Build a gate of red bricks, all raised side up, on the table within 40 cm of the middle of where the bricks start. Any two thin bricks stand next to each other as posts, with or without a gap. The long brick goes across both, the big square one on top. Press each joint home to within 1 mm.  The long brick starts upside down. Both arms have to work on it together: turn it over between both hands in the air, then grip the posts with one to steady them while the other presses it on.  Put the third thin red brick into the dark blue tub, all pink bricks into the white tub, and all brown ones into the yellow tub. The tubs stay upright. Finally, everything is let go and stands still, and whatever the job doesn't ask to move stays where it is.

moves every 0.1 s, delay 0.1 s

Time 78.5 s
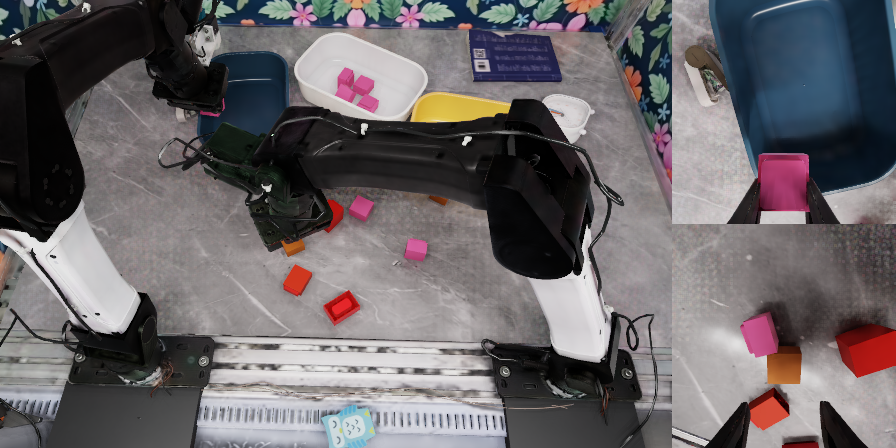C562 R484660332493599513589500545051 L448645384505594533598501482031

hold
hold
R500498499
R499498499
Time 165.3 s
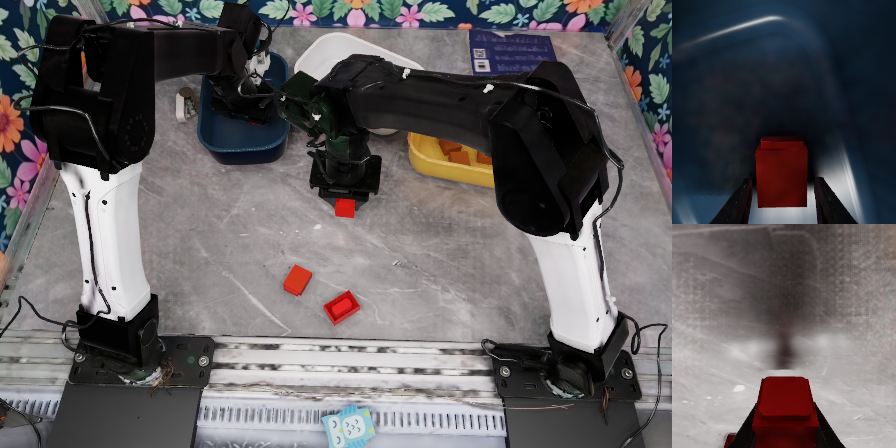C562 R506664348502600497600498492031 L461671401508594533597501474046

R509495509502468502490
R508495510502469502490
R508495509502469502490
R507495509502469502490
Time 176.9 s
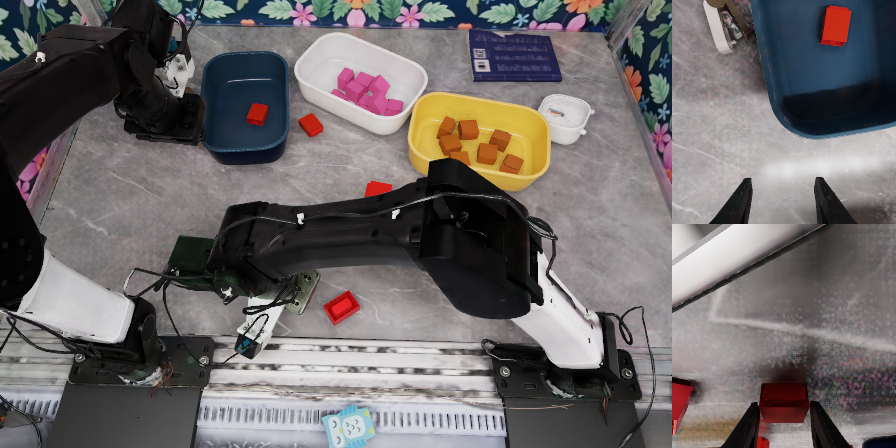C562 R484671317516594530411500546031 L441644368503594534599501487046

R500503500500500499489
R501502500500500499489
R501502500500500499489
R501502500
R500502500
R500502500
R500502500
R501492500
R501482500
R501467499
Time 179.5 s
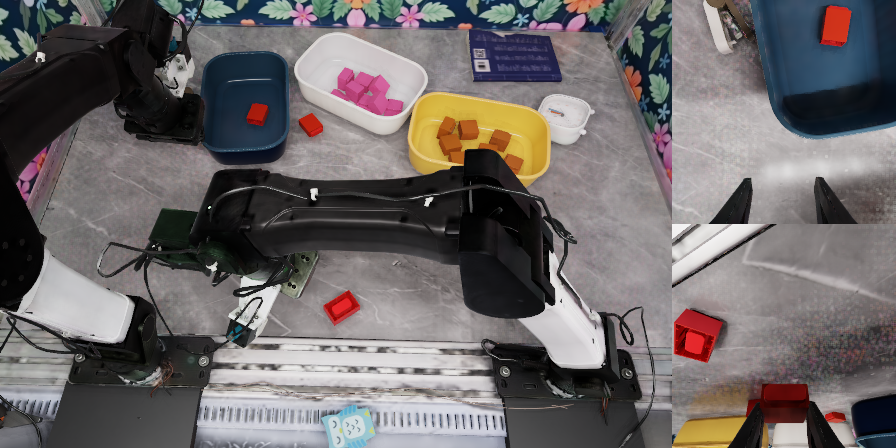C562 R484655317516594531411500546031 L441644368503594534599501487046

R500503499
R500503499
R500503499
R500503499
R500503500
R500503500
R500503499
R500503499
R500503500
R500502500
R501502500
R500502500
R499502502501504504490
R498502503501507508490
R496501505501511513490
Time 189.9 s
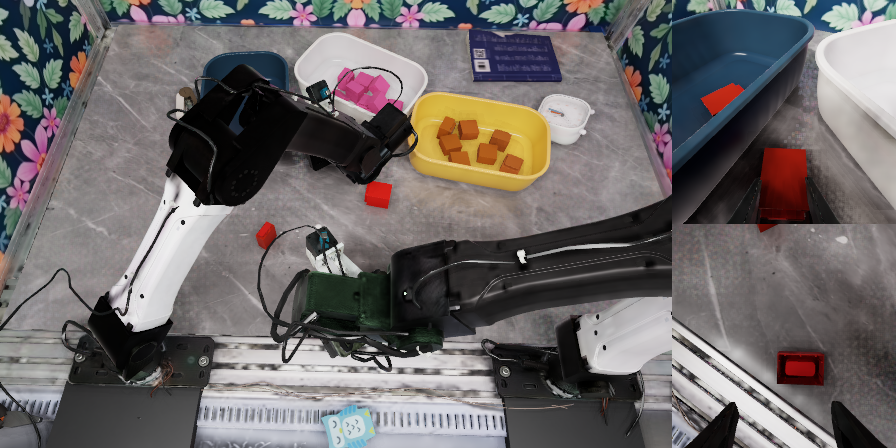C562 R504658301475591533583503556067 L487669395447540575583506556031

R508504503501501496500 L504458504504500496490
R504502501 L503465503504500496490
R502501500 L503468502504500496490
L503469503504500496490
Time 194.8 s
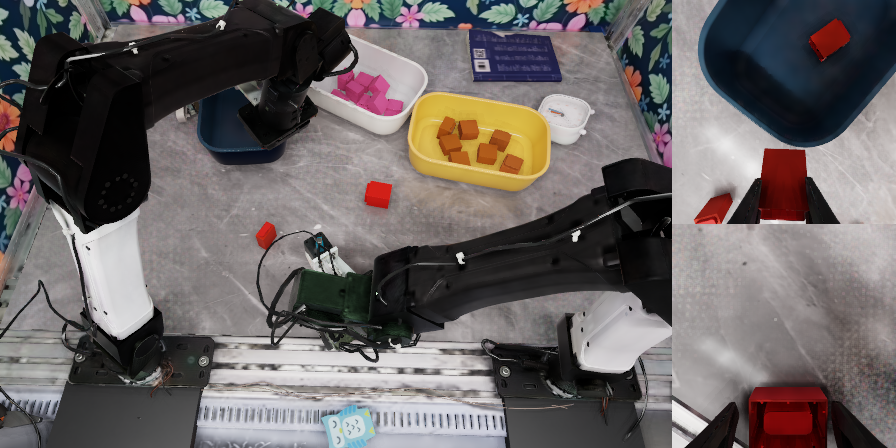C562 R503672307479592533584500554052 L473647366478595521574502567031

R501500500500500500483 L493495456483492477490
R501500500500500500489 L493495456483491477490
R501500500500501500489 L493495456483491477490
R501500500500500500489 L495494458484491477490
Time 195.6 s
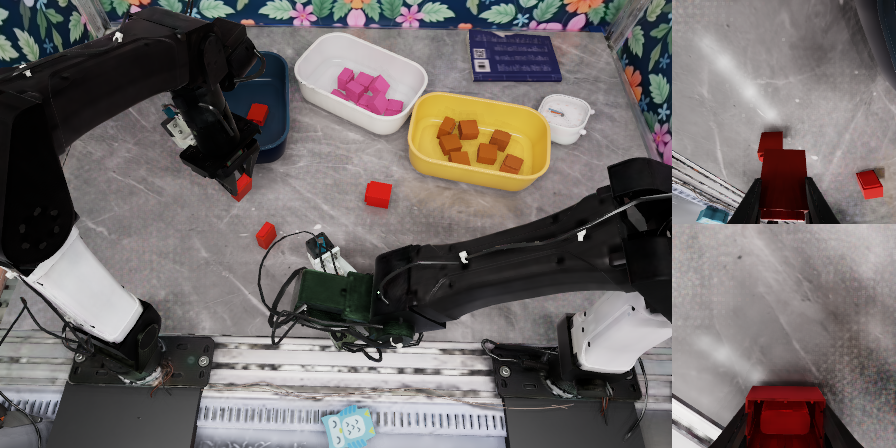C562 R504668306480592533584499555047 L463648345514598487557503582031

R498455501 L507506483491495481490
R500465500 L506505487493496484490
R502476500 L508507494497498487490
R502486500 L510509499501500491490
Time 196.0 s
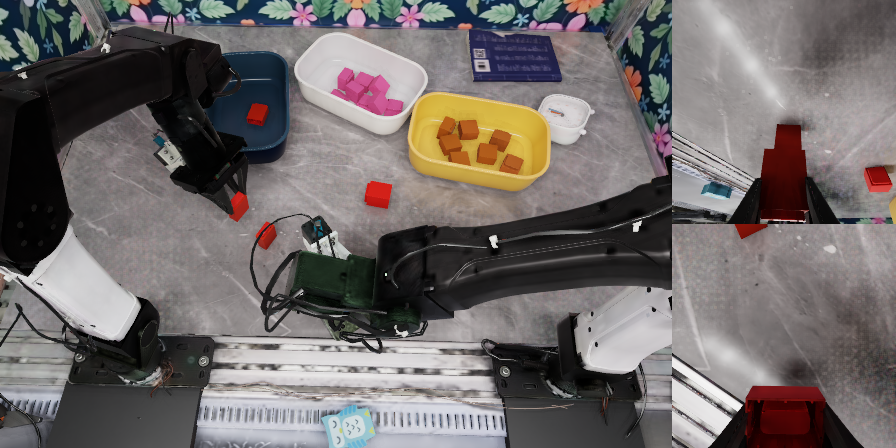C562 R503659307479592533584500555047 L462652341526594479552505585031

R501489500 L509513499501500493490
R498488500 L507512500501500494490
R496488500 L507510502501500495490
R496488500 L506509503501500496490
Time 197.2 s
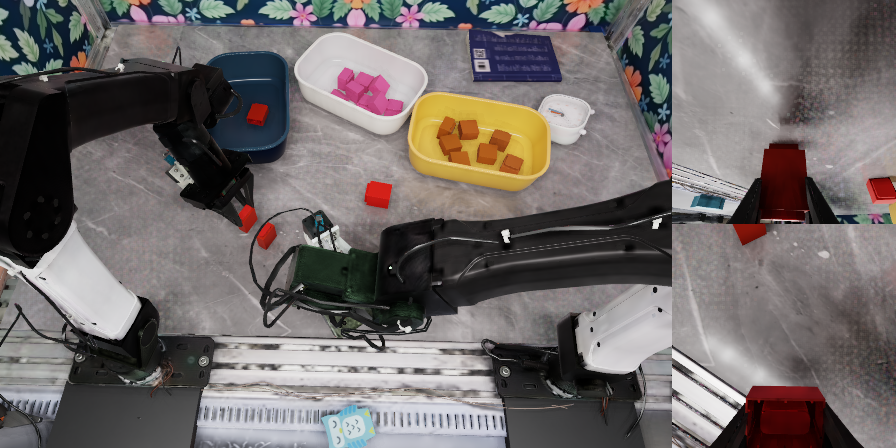C562 R503657307479592533584500555047 L464661340531593480552501586031

L505500498
L505500498
L504500498
L502500498
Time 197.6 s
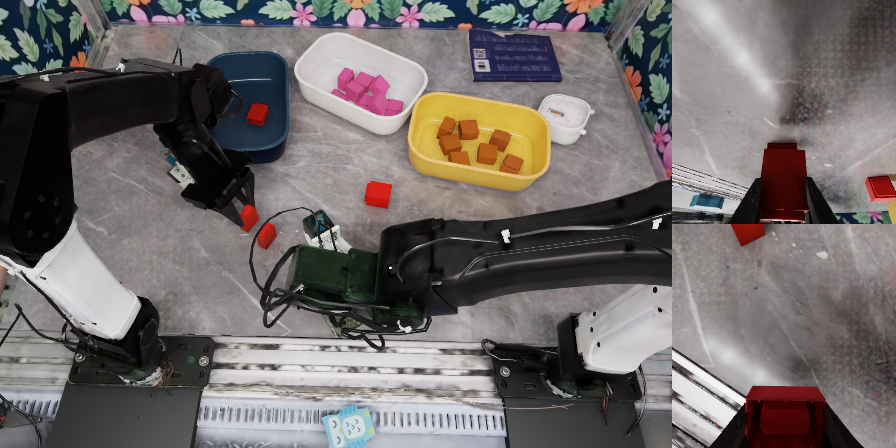C562 R503657307479592534584500554047 L464661340532593480552501586031

hold
hold
hold
hold
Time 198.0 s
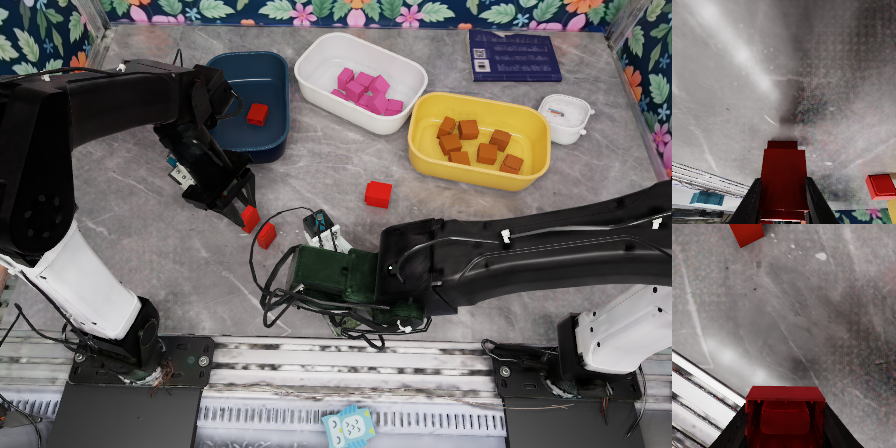C562 R503656307479592534584499554047 L465661340533592479552501586031

L502505498
L504510497499500499490
L504511497
L506510499
L506508500500499499490
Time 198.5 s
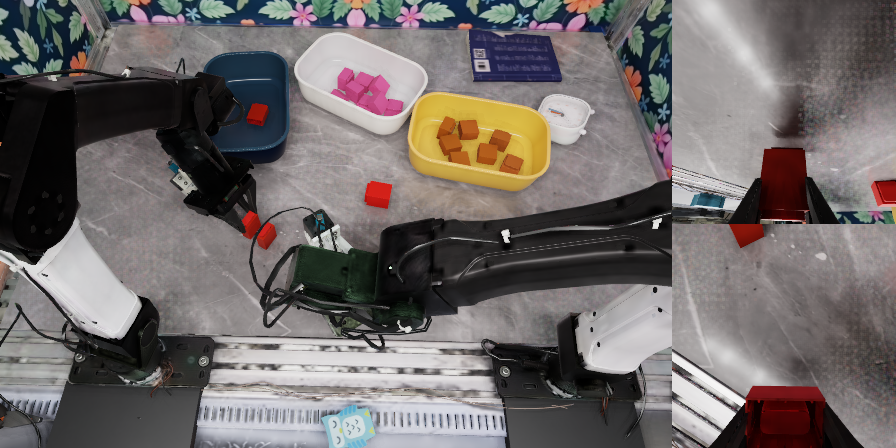C562 R503656307479592534584499554047 L465664339533592478552502586031

L506508500
L505507500499499499490
L506505500
L506503500
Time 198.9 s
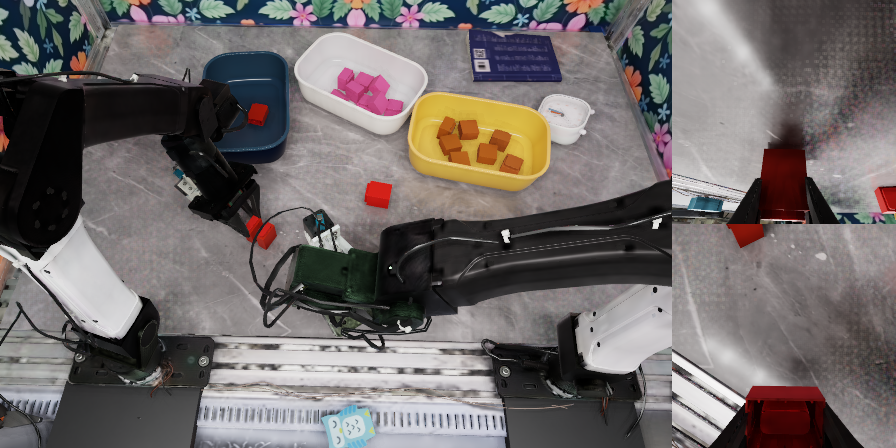C562 R503656307479592534584499554047 L466666338534591477551503586031

L506501499
L506501498
L505500499
L503499500
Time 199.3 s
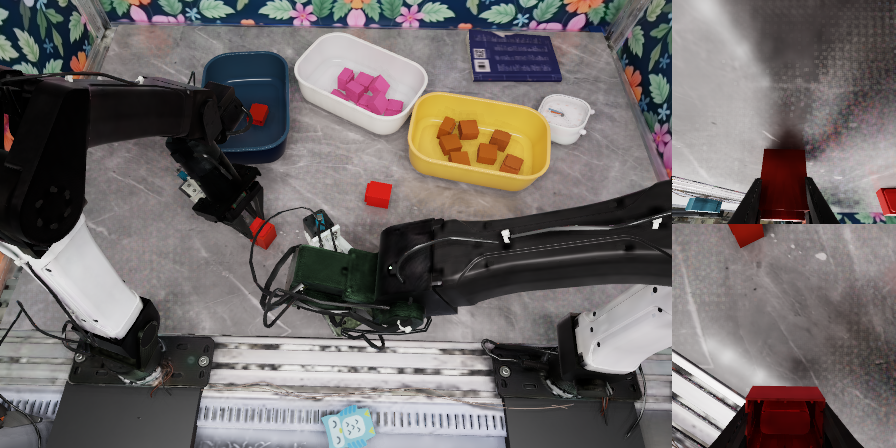C562 R503656307479592534584499554047 L468667338534591477552503586031

L502499500
hold
hold
hold
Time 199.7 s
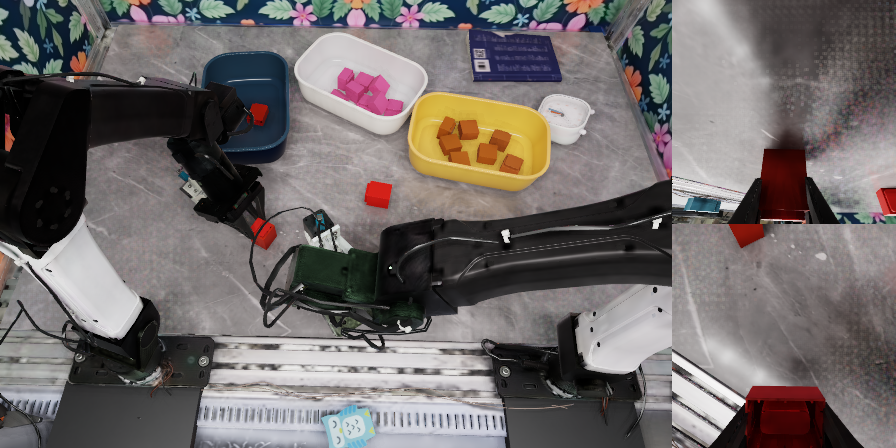C562 R503656307479592534584499554047 L468667338534591477551503586031

L501499500501500500528
L501499500501500500528
L500499500501500500518
hold
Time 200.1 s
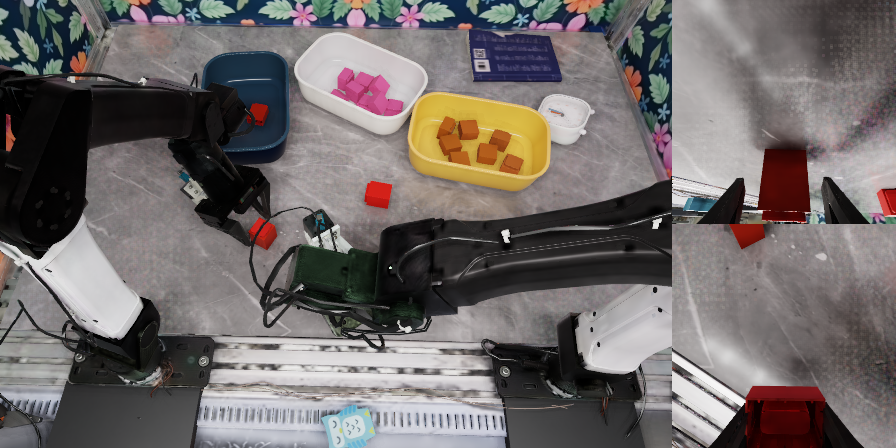C562 R503656307479592534584500554047 L468667337534591477551503586057

L500498501
L500498501
L500498501
hold
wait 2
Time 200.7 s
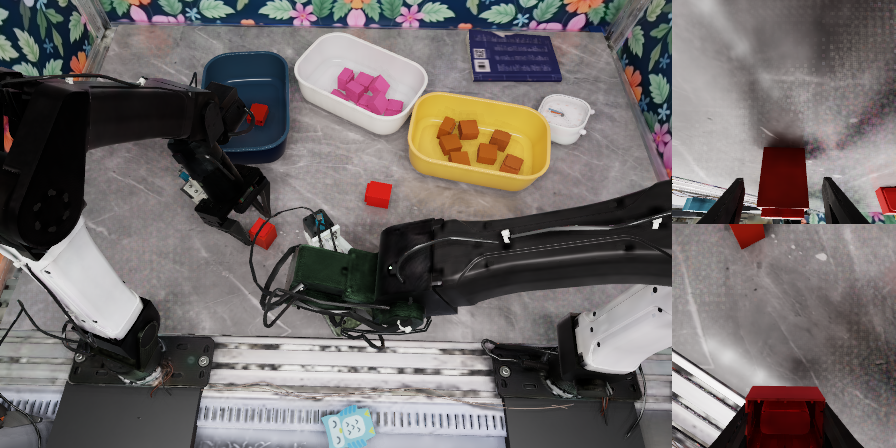C562 R503656307479592534584500554047 L468667337534591477551502586057

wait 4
R501498504495501500490 L493489504502500504500
R502495508491503500490 L487477508504500508500
R502489512485505501490 L487469509509502507500
R501483514480506501490 L490466509513504505500
R499479513477506503490 L497474502516507501500
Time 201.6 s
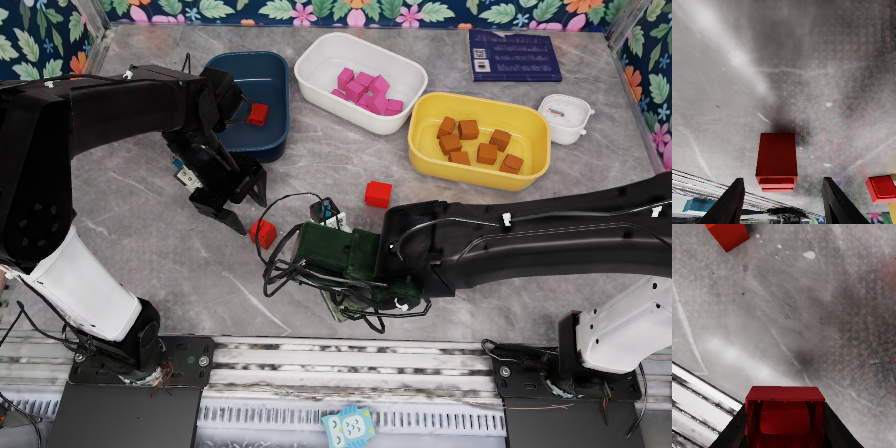C562 R504655312480594527588505547047 L466659340531594486552496586057

R501481510475505503490 L503481500517511497500
R504485507473505503490 L508486499519514494500
R504486505472504504490 L511489501520515493500
R503485504472504506490 L514488504523515492500
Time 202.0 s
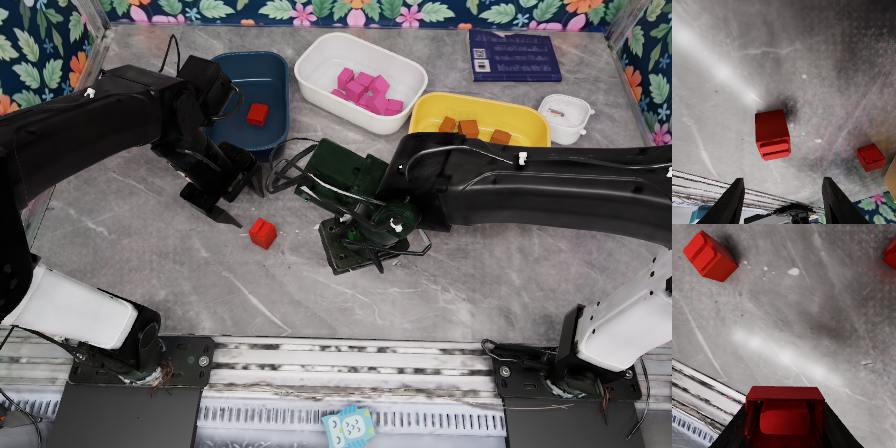C562 R505650319477597512592518535047 L467653338534594498558481579057

R501482504473504507490 L517486506524516490500
R500481504473504509490 L518484507525516490500
R499480504473505510490 L519483508525516490500
R500480504474505512490 L520482508526516490500
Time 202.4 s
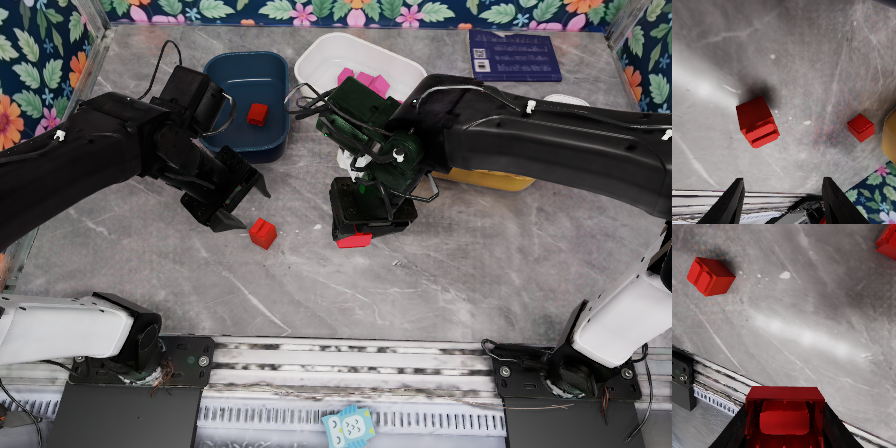C562 R507645325469595493593531519047 L470650337543590512565461565057

R499479504474505513490 L520482509526516490500
R498478504475506515490 L521481509527516490500
R496476505476506517490 L521480510527516490500
R495475506477506518490 L521478509528516490500
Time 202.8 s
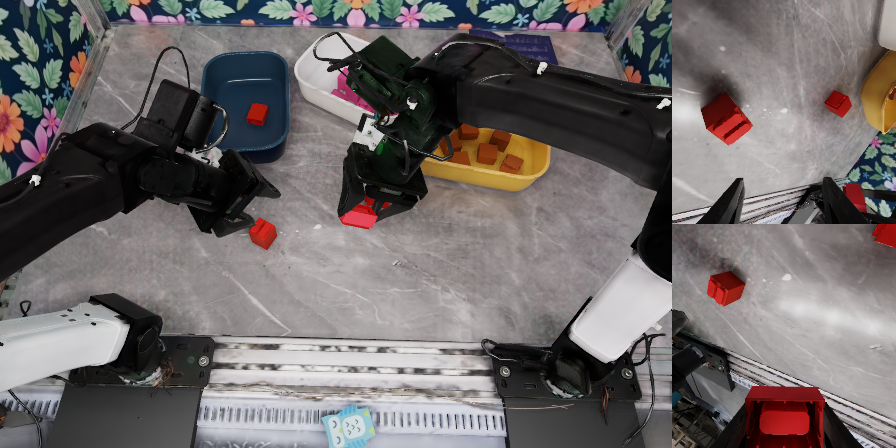C562 R508641331457588479590544501047 L475646336553581524568442545057

R494474507477507519490 L521476510529515490500
R494473509478507520490 L522475509530515490500
R494472509479508521490 L522474510530515490500
R494471509480508522490 L522473510531515490500
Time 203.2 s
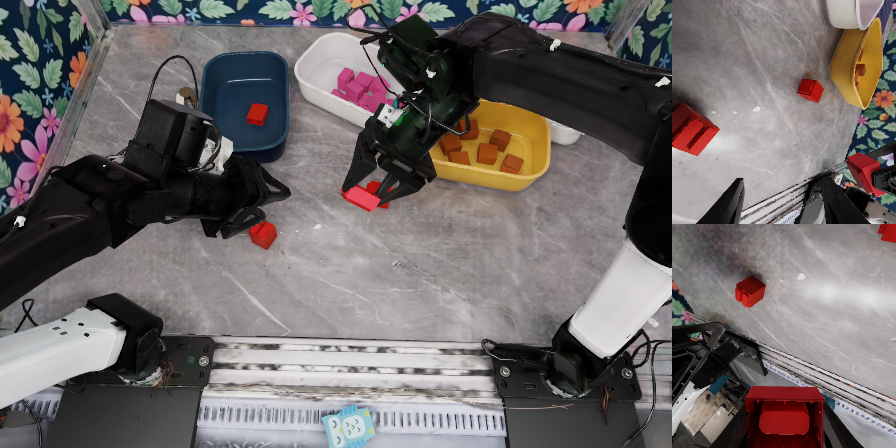C562 R509637336442576470581556483047 L479643335564570533567429522057

R493470510481508522490 L522471510532515490500
R492474508484507520490 L522470508532515490500
R492478506487505518490 L522468508533514489500
R492483501490503513490 L522466507534514489500
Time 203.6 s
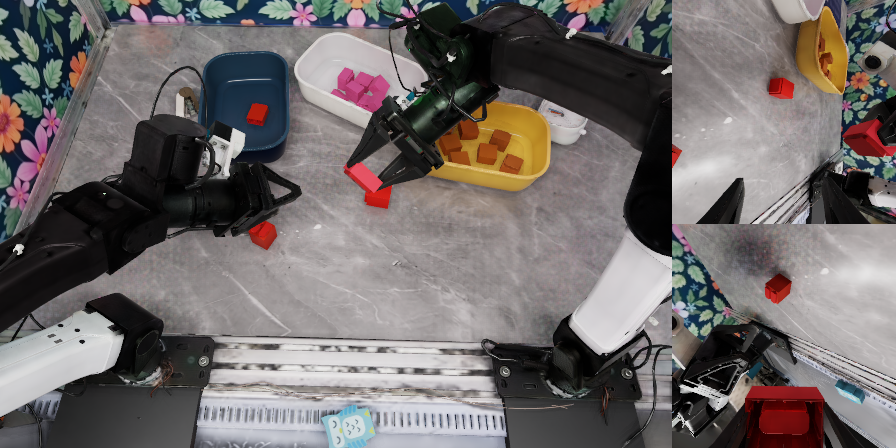C562 R509631341426560468568566466047 L484639335575554539561421494057

R494488498492501510490 L522465506534513489500
R495490497493500507490 L521463506535513489500
R496492497494499506490 L519463506534512489500
R497492497495499505490 L516466506529509491500
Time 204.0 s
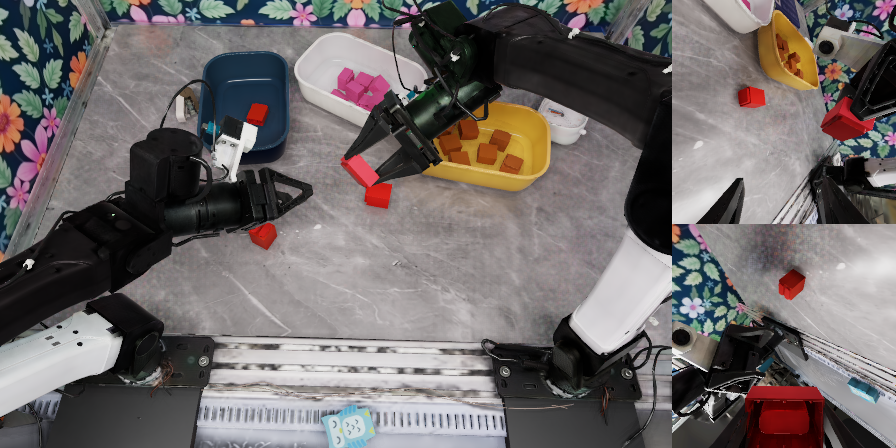C562 R508630341424556468565567464047 L489635335583538541552420469057

R497493497495500505490 L515468505526508492500
R498493498496500504490 L513471504524507492500
R498495498497500503490 L511474503523507493500
R499497499 L510476502521506493500
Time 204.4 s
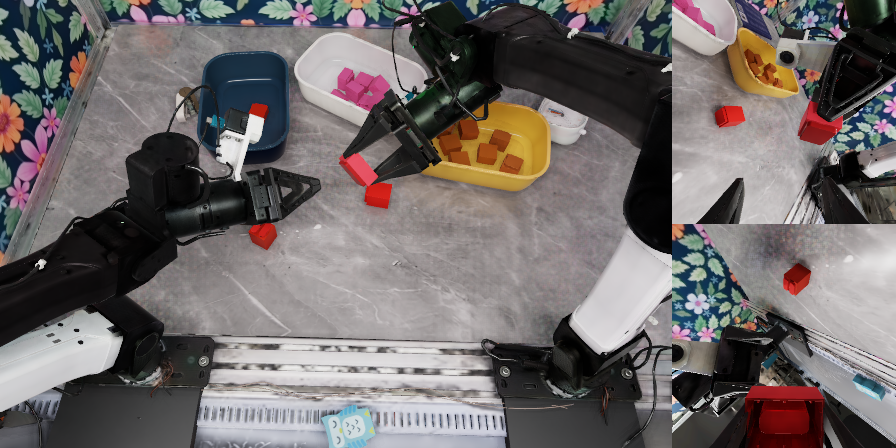C562 R508628341422552466562569462047 L492632335587528541546423455057

L510474501521506493500
L510475501521506493500
L508478501518505494500
L506481501515503495500
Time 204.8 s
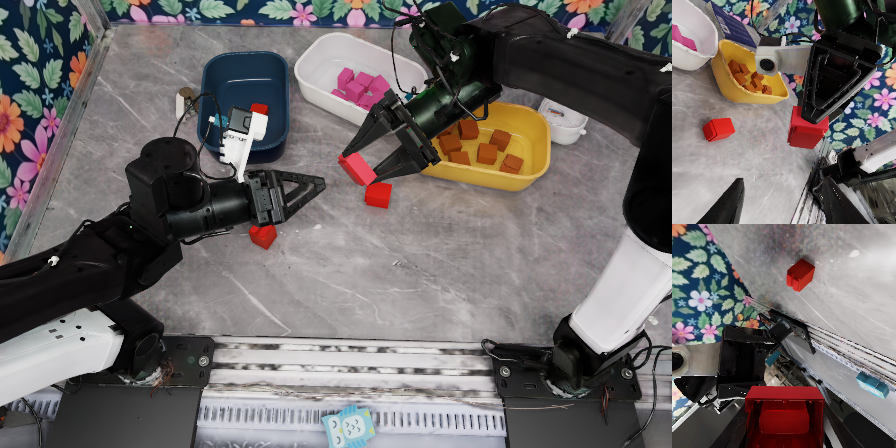C562 R507628341421551465561569461047 L494629335590519539540427444057

L504482501512502496500
L503484501510502497500
L502486502509501498500
L502486502509501498500
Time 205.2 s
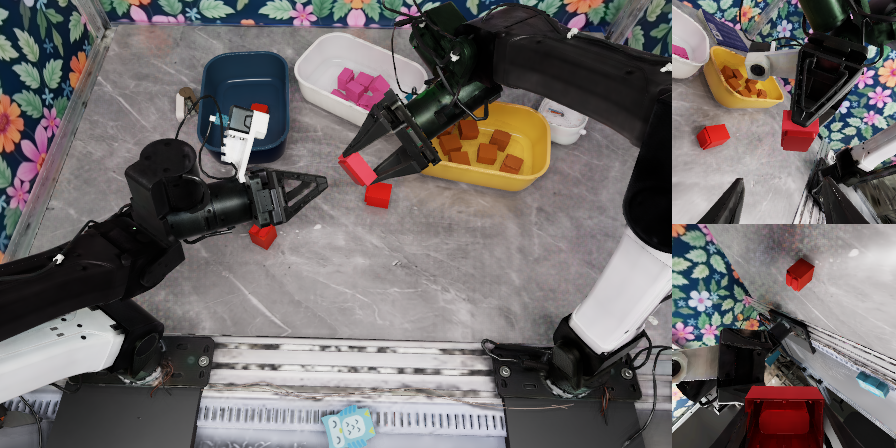C562 R507628340421551465561569461047 L495628335591517539538429441057

L502487502508501498500
L502489502506501498500
L501493501504501498500
L501495501
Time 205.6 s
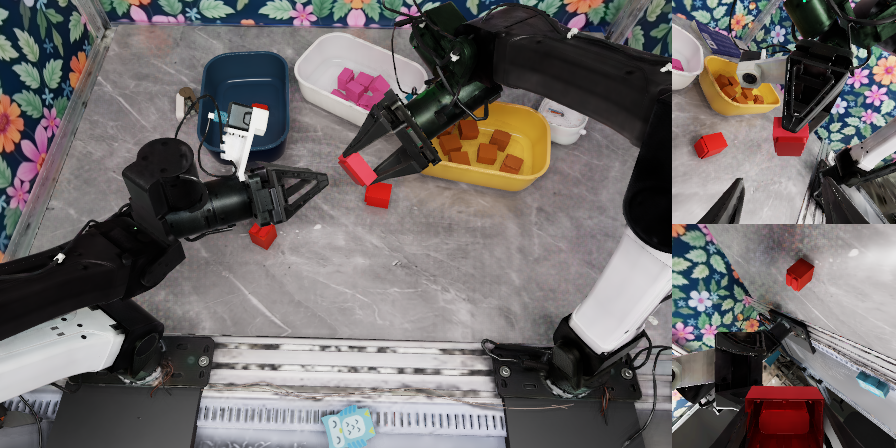C562 R507628340421551465561569461047 L495626335591513539536432436057

L500497501
hold
hold
hold
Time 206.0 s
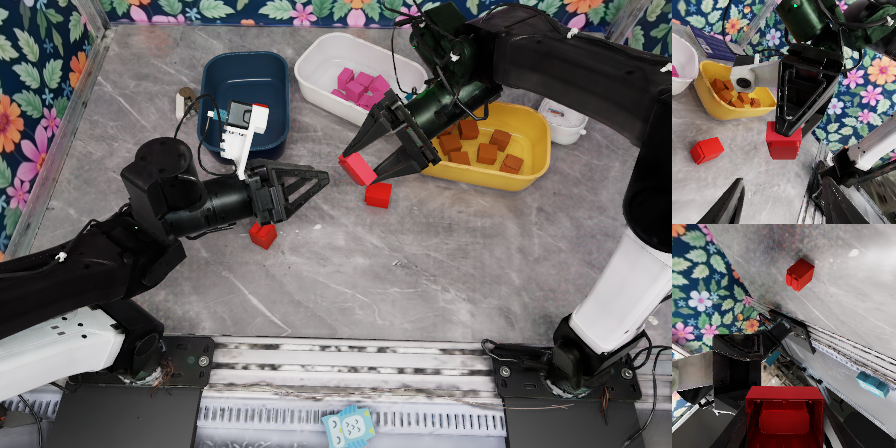C562 R507628341421551465561569461047 L496625335592511538535432435057

hold
L510502504
L519503507498501501500
L519501508
L517496510
L513491510503497497500
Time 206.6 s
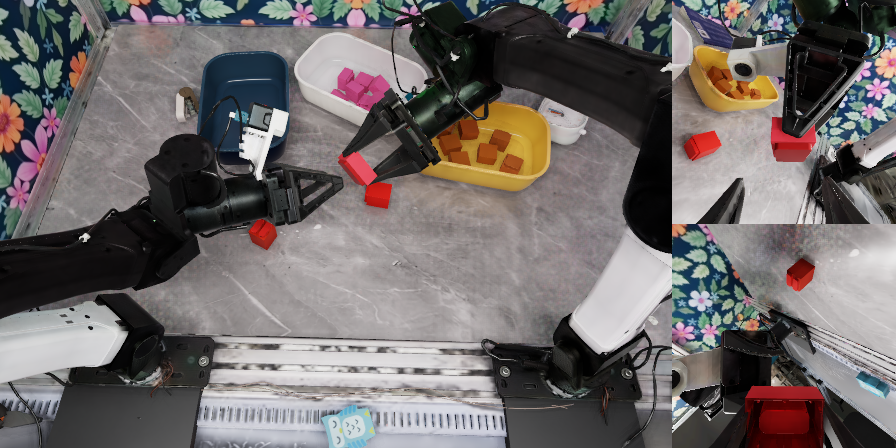C562 R507628341421551465561569461047 L501629336592516535535431437057

L514491510503497497500
L512492510502497497500
L509492509502497497500
L508491509501497497500
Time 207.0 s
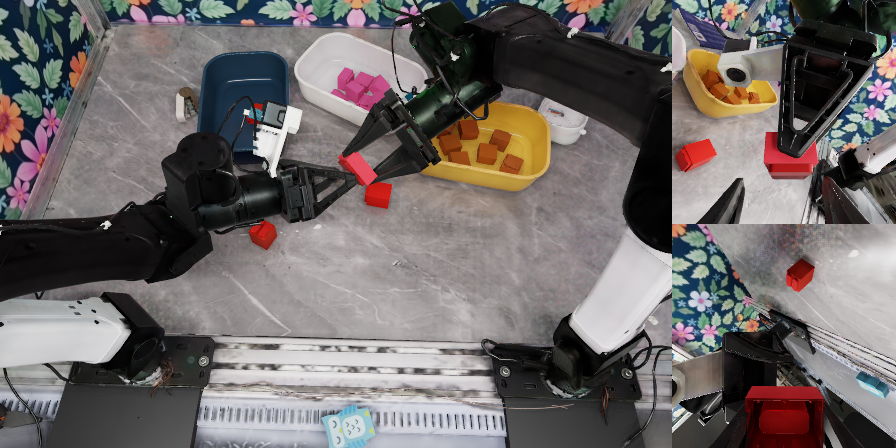C562 R507628341421551465561569461047 L505629338592515535535432436057

L508493508501498498500
L509494508
L508495507
L505495505
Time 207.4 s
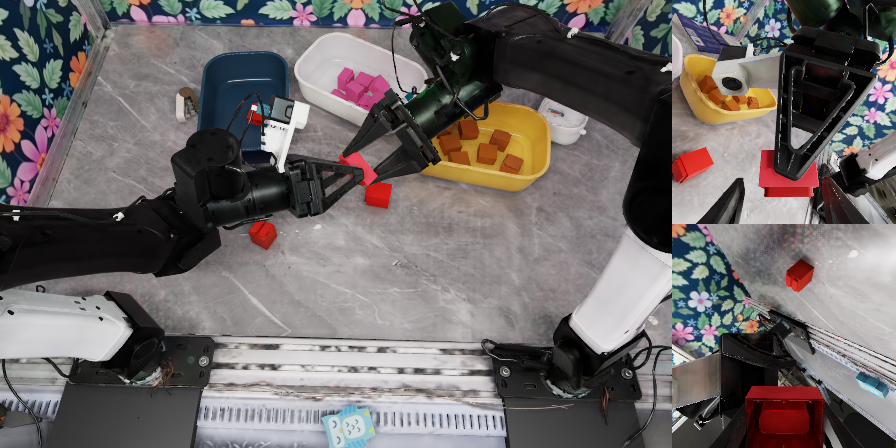C562 R507628341421551465562569461047 L507628339592514536535433435057

L503495503
L502495503
L501495503
L501496503
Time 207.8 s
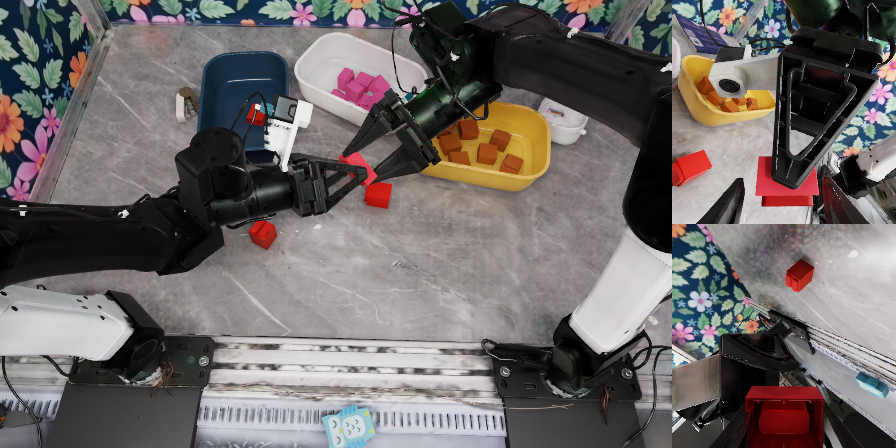C562 R507628341421551465562569461047 L508628339592513536535433435057

L501496503
L501496503499498499462
L501498502499499499462
L500500501499499499479
L500500501499499500489
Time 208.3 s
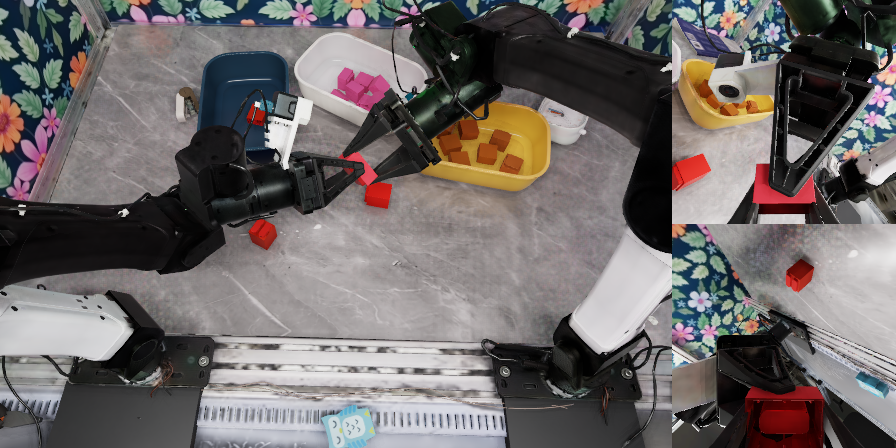C562 R508628341421551465562569461047 L508627340592513537535432435031

L500500500499499500489
L500500501500499500489
hold
hold
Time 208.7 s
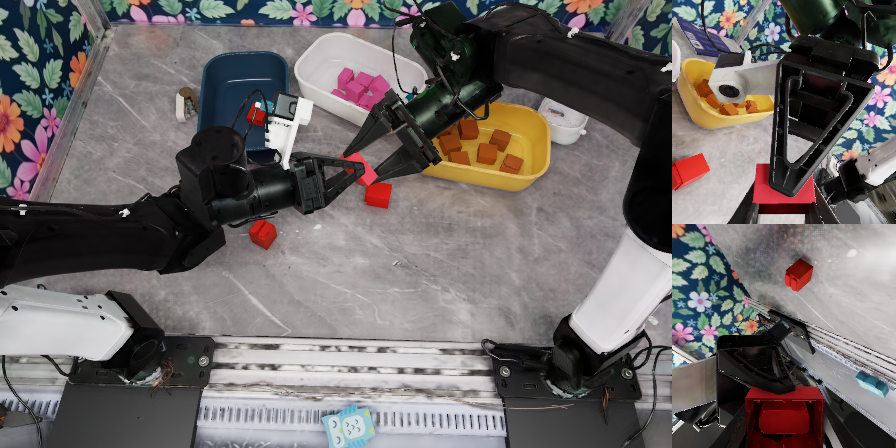C562 R508628341421551465562568461047 L508627340592513537535432436031

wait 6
R499500500500500501526
R499500500500500501526
R499500499500500500517
R500500498 L501500497
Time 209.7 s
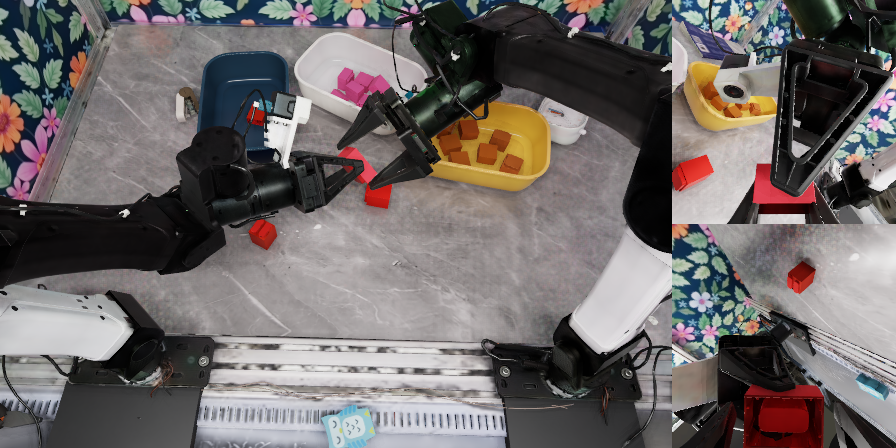C562 R507628341421551466561569462071 L508627341591513540537432437031

R501500498 L501500496500503500490
R501500498 L501500496
R501500498 L501500497
R501500498 L501500498
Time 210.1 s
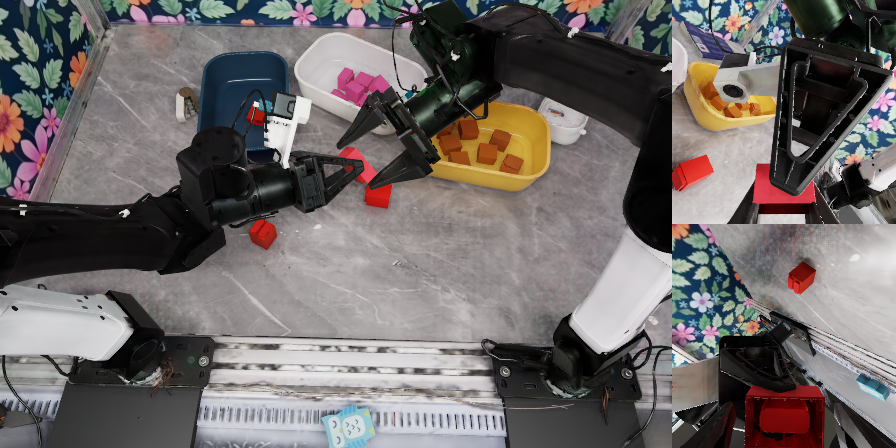C562 R507628341421551466561569462071 L508627341591513539536432436031

R513493503
R525485509
R524486510506496499500
R518491506512492499500
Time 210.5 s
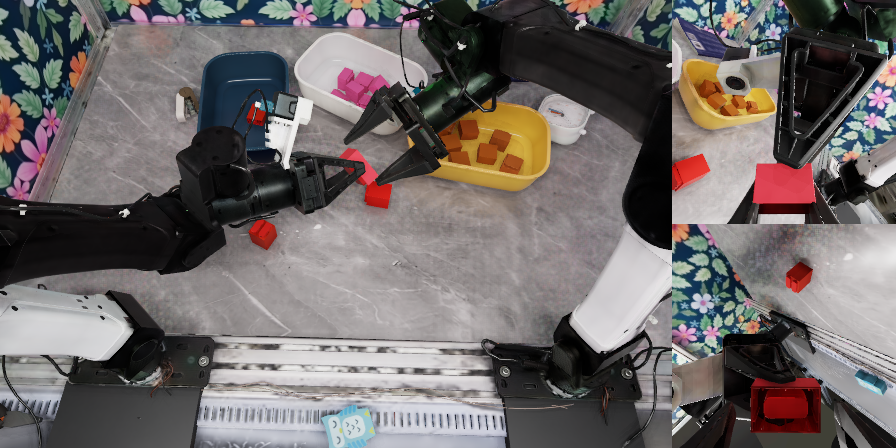C562 R511625344421551467561569461071 L508627340592512537535432436031

R504504495518487497482
R495513491522486495482
R489517491525485495491 L495503500496498502490
R487517493528486497500 L491505501491496504490
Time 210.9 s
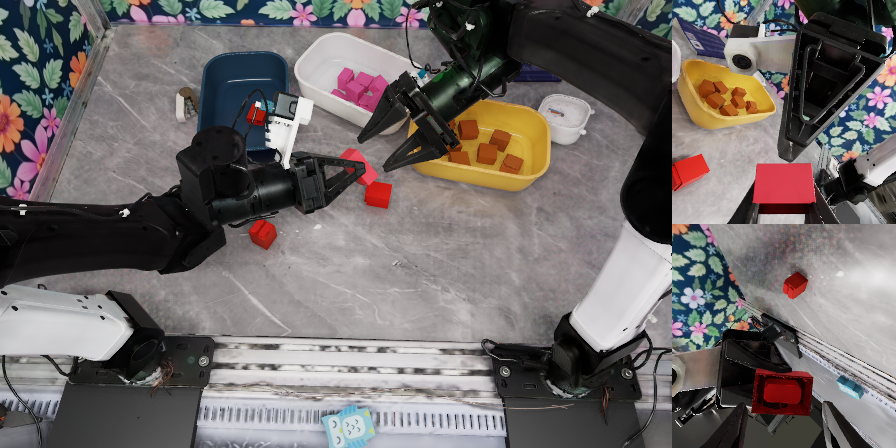C562 R512626344425558468566571476054 L508627340592513537535432436031

R488516496531487498500 L485507501485494507490
R488514497532487499500 L480506503481491508490
R487514497533488498500 L476506506479488509490
R487517496532488497500 L473507509477485510490
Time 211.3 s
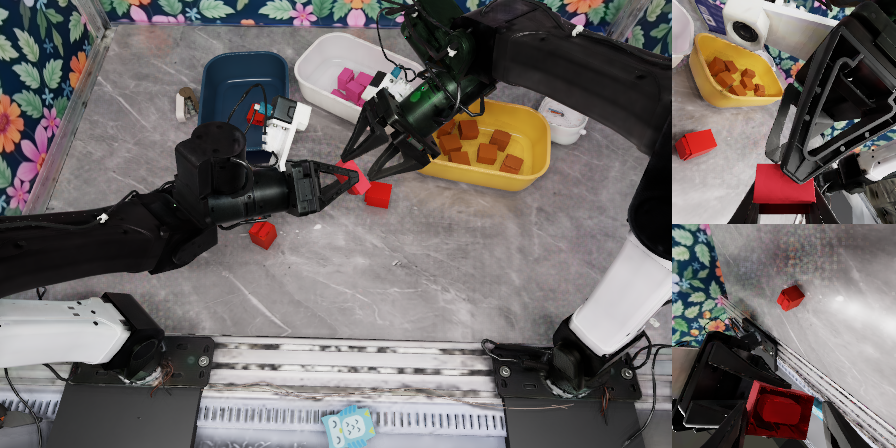C562 R506630343430567477568573508054 L505630338589528535543426448031

R488520494531489497500 L471509510477484510490
R488521492530489497500 L470507513477482510490
R489522490529489497500 L469505514478480509490
R489523487528489496500 L468502516479479509490
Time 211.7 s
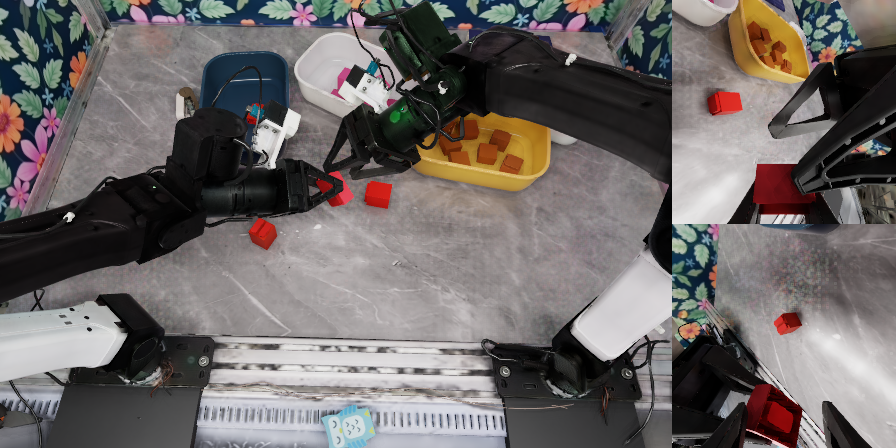C562 R501634344431572494566566535054 L499635336582549531557423472031

R490524484527489496500 L467500518481477508490
R490526482526489496500 L466498520483477508490
R491528479525489497500 L467496521484476508490
R490530477524489497500 L469495523485477508490
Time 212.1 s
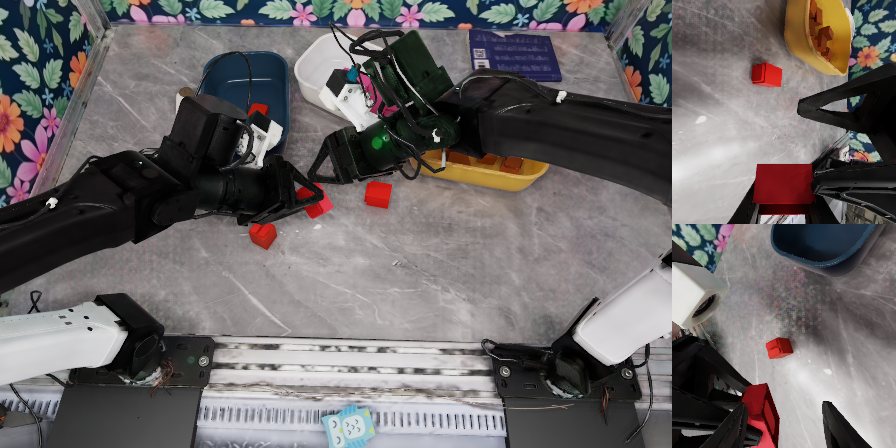C562 R496638345431572511565554554054 L491640335572565526567426497031

R484526474525487499500 L473494523486478508490
R476516482529488504500 L478494516485481506490
R474510493532492508500 L483493509484484503490
R473502505534496512500 L475508499477484507490
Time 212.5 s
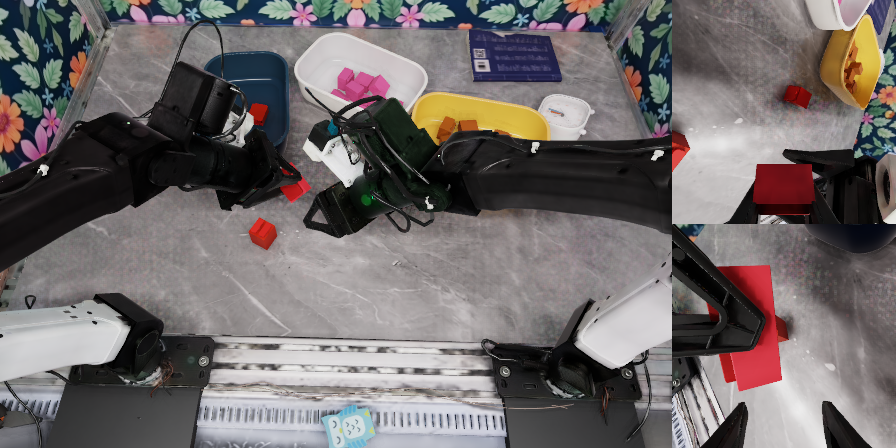C562 R493650334434573515559539571054 L484637342560574530572433521031

R471498511535499515500 L470522491472484510490
R469498510536500516500 L470523488470485510490
R469498508535501518500 L471520486471485509490
R468494508535502520500 L471518486471485509490
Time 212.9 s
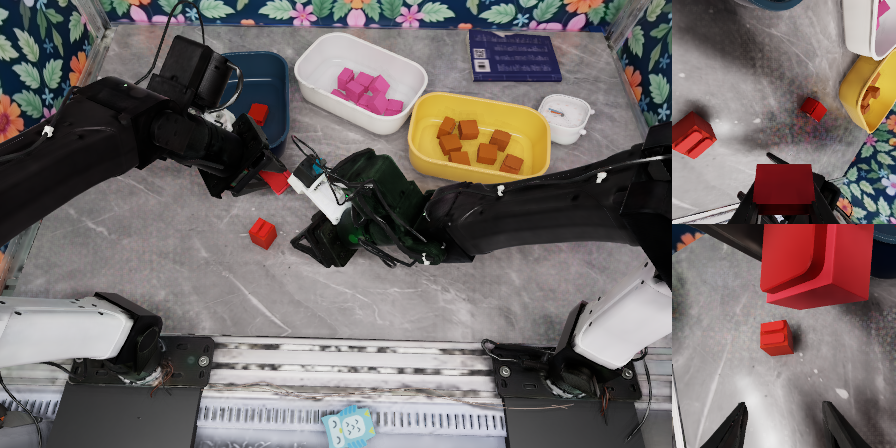C562 R487658332429564528552522583054 L478639345550583523571445544031

R470493509533503522500 L472518484470485508490
R472491509532504523500 L472517483470485508490
R479492510525504520500 L473516482469485508490
R485491510518504518500 L473515480469485508490
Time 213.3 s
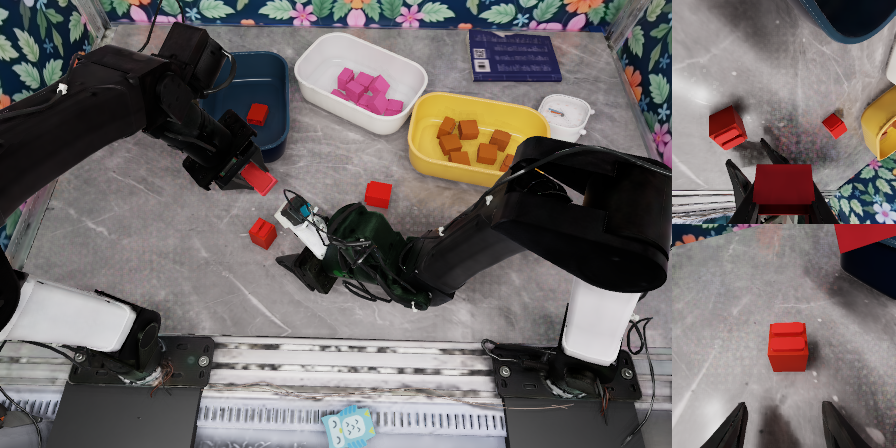C562 R480669331423550540549505587054 L471643347542590509566463565031

R490480511513504515500 L481511480476489506490
R493475509510504513500 L481511478476489506490
R495475507508503510500 L481511478474488507490
R497481504506502508500 L482514480474489504490
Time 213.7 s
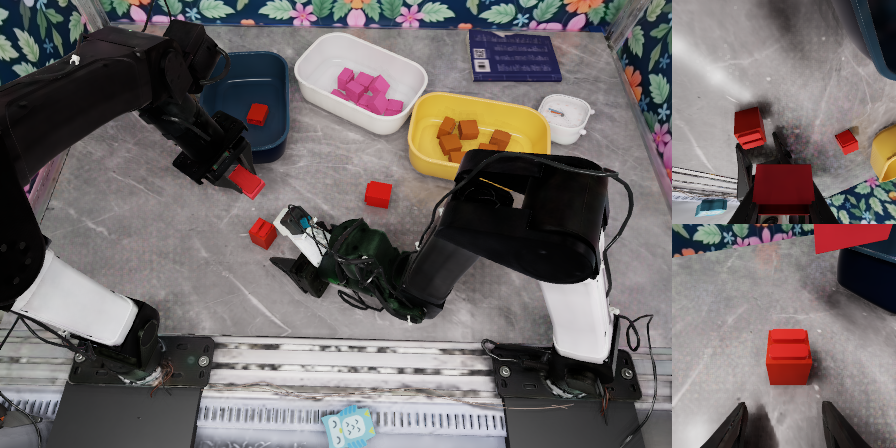C562 R478670333420540546550501587054 L466646347536593497560479577031

R498485503505502506500 L486516480477492501490
R499487502504502505500 L490514477480494498490
R499490501503501504500 L494511478483496497490
R500494501502501502500 L497510478485498496490
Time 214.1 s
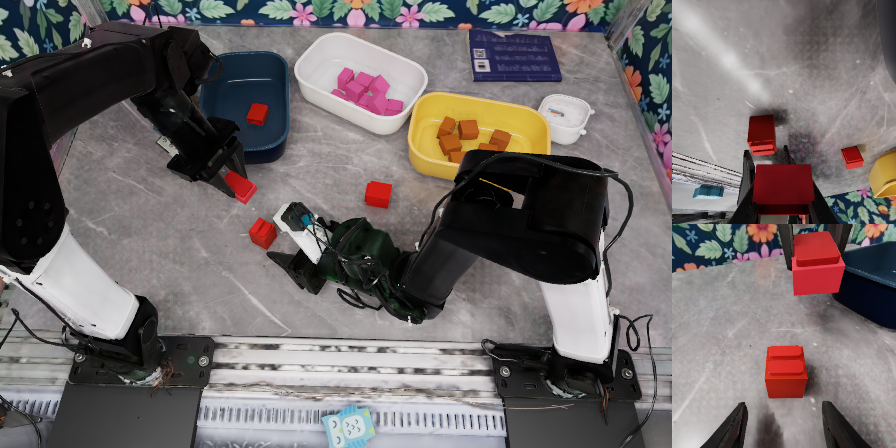C562 R477667334419535548551500586054 L462650347537592487553491584031

R500496501 L498510478486500496490
L499511477486500496490
L499512477487500496490
L499509477488500497490
